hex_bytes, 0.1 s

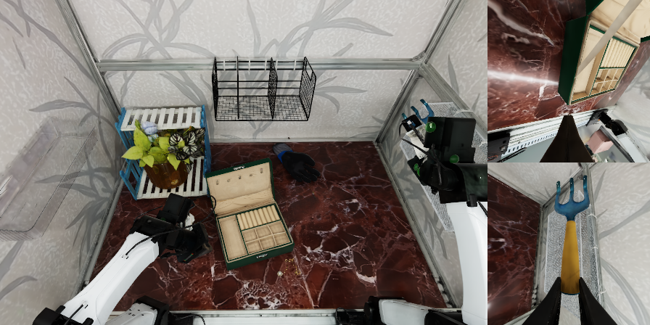R 466 476 413, 60 50 62, 65 -76 -1, 24. L -110 763 309, 50 85 14, 76 -51 41, 0. Camera 885, 0 77 64, 100 1 0

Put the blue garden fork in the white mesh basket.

7D48D881780F80A7E4FF8800800800800800800FFF
